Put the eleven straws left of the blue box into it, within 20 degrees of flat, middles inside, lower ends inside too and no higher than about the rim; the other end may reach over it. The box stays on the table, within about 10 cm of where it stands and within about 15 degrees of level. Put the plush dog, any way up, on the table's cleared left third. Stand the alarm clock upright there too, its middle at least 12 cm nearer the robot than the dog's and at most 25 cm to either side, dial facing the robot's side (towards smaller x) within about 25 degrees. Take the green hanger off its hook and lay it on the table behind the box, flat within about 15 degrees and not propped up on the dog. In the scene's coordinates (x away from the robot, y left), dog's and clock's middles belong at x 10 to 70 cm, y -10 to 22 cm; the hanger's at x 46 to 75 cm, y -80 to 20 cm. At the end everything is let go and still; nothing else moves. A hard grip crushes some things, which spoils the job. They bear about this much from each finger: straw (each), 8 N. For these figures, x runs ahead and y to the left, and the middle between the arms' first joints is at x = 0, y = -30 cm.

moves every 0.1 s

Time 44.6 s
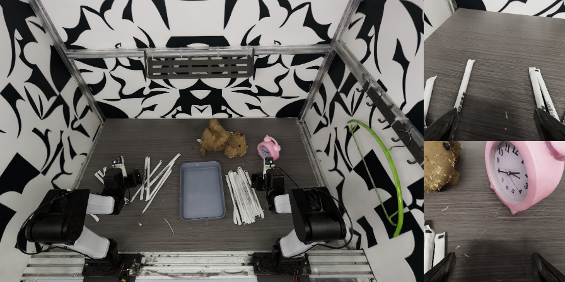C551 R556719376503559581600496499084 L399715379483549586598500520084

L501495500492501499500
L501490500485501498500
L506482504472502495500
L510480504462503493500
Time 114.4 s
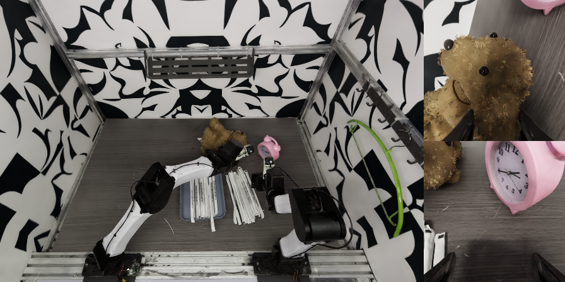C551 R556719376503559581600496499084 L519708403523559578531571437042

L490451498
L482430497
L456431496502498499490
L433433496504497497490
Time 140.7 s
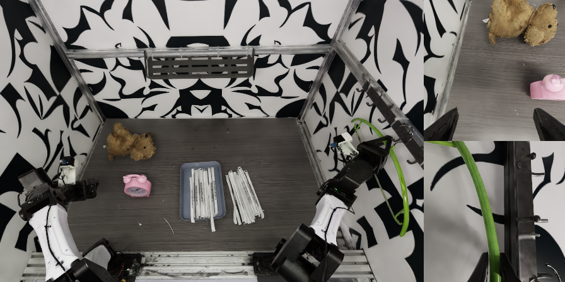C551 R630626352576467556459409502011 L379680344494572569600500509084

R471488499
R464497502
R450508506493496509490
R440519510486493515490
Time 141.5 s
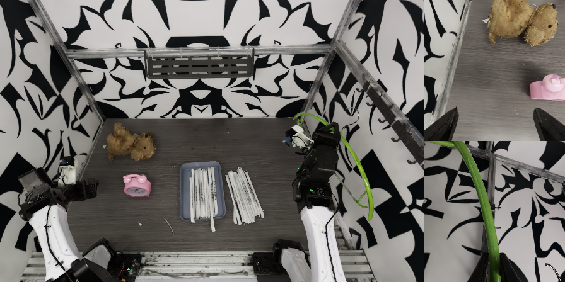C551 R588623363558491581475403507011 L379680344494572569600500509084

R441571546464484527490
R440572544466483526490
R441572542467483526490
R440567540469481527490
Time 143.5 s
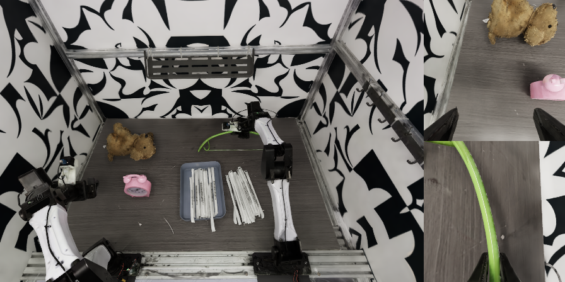C551 R523716438447577536497456590011 L379680344494572569600500509084

R488527497494500504490
R489528495493500504490
R489525492492500504490
R490521491492500504490
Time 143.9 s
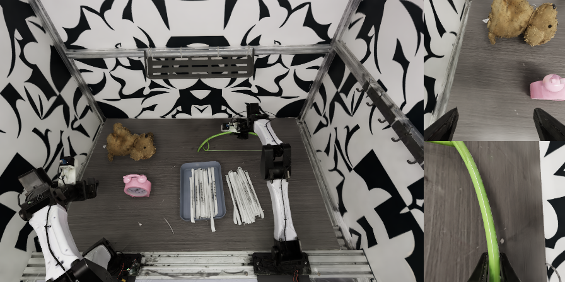C551 R522718439447576538498454589011 L379680344494572569600500509084

R491519490492500503490
R492520489491500503490
R492520489491500503490
R492520489491500503490
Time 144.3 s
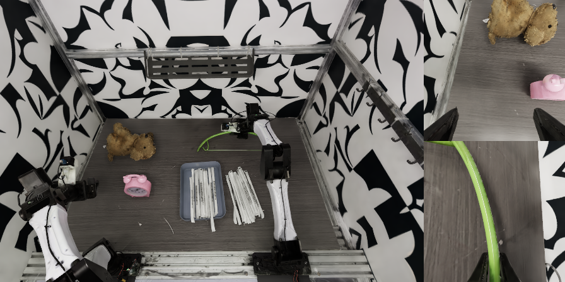C551 R522718440446575538498454589011 L379680344494572569600500509084

R493519488491500502490
R495515490493500501490
R498510493495500499490
R501506496
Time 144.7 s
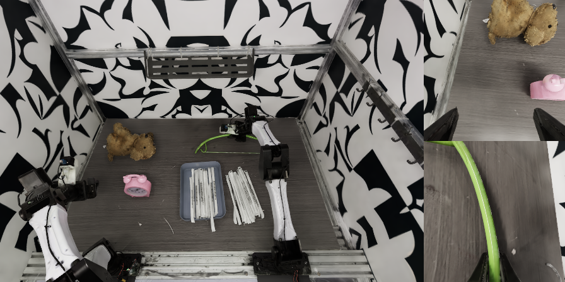C551 R519722437443576532500461592011 L379680344494572569600500509084

R503504498
R504503499
R504502500
R503502500
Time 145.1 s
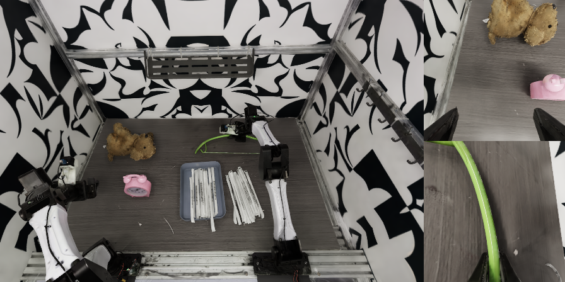C551 R519723437443576532500462592011 L379680344494572569600500509084

R503502500
R503502501
R503501501
R502501501
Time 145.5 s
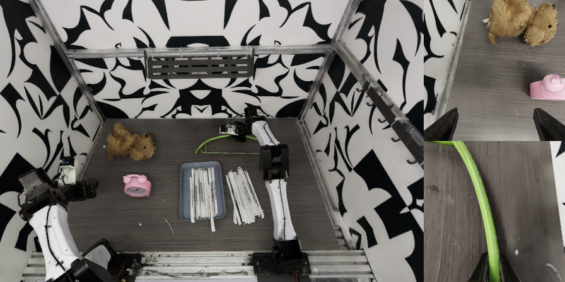C551 R519723436443576531500462592011 L379680344494572569600500509084

R502501501
R502501501
R502502501
R502502501
R502502501
R502502501
R502502501
R502501501501500500521
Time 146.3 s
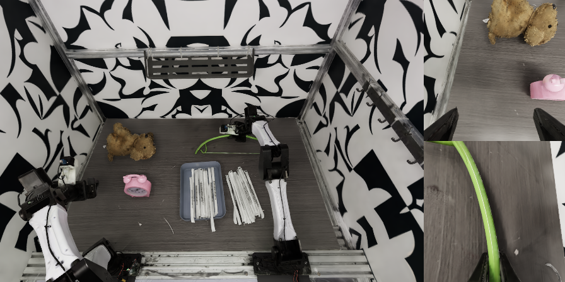C551 R520723436444577532499461592012 L379680344494572569600500509084

R502501501501500500521
R502487498500500501517
R501475490496501503500
R503457485495501503500
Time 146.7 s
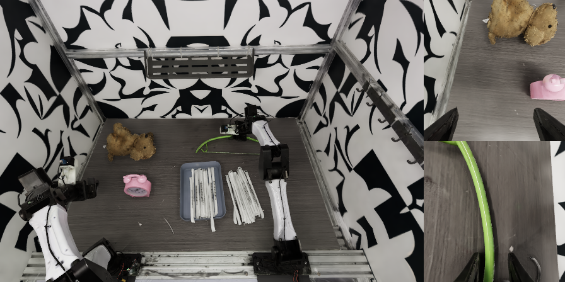C551 R520722438446577534496457590030 L379680344494572569600500509084

R504439483496501504500
R509426471498501505540
R514415461501502506540
R521415445502502507534
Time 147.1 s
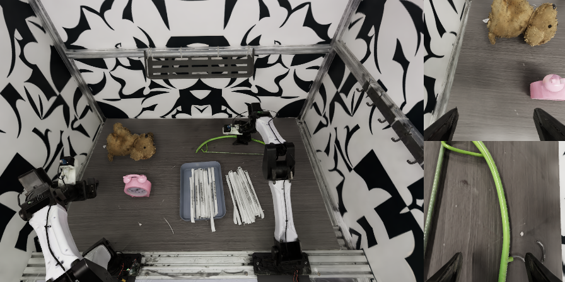C551 R526713427450582527495466594073 L379680344494572569600500509084

R524419441505501508514
R524432439506501508507
R521442440506500509500
R515449447505499509500
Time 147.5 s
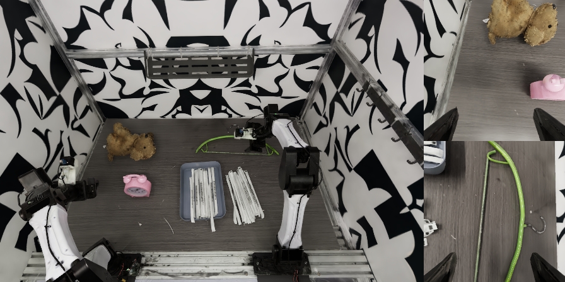C551 R537698406452583529496465594083 L379680344494572569600500509084

R509451454505499510500
R503457465504499510500
R498465468502499511500
R493472478501499511500
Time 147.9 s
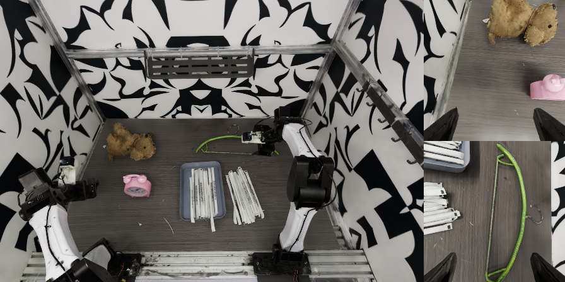C551 R542691397452582531495462592083 L379680344494572569600500509084

R490477485501499511500
R488478490501499511500
R488477491501500511500
R488477492501500511500
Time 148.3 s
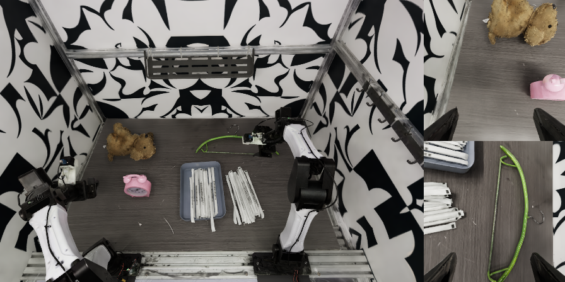C551 R542691396451582531495462592083 L379680344494572569600500509084

R488477492501501511500
R489479493501500510500
R491484495500500508500
R493492497499500506500
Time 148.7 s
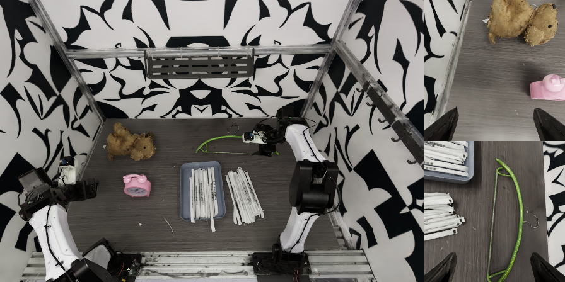C551 R540686394446578532497460592083 L379680344494572569600500509084

R496497499499500504500
R498499501
hold
hold
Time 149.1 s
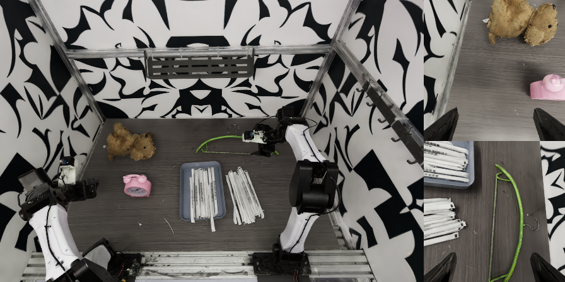C551 R539685394443576531498461592083 L379680344494572569600500509084

hold
R501501502
hold
hold
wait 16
